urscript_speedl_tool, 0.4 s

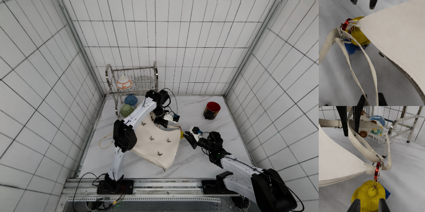R 173 744 393, -76 24 60, 60 -6 79, 22. L 47 711 439, 38 91 -19, -41 -2 -91, 11. Camera 882, 0 76 65, 100 -1 0

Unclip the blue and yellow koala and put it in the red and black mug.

speedl(in_tool([-0.002, 0.001, 0.000, 0.00, -0.01, 0.00]), a=5) # right
rq_move(197) # right
speedl(in_tool([0.000, 0.001, 0.002, 0.00, 0.00, 0.00]), a=5) # left
rq_move(255) # left
